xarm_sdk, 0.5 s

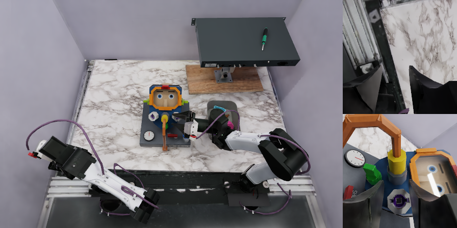R 249 18 175, 16 99 -4, 69 -8 72, 39. L 70 416 178, 31 56 -77, 95 -27 19, 44. Camera -164 42 956, 49 -1 -87, -1 -100 1
right.set_servo_cartesian([249.0, 17.8, 174.6, 93.5, -44.2, 168.5])
right.set_gripper_position(372)
left.set_servo_cartesian([69.8, 416.1, 178.1, 166.4, -38.0, 82.8])
left.set_gripper_position(417)

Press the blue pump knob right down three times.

right.set_servo_cartesian([206.3, -34.0, 171.7, 118.0, -51.1, 158.6])
right.set_gripper_position(371)
left.set_servo_cartesian([69.8, 416.1, 177.9, 166.4, -37.9, 82.9])
left.set_gripper_position(414)
